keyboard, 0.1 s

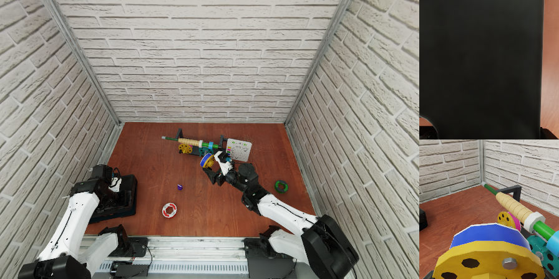R 7 657 396, -76 14 64, 65 0 76, 76. L -389 780 265, -3 99 14, 98 0 20, 78. Camera 881, 0 78 63, 100 0 0

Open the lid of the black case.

R> x7 L> a2 r13 w10 x4
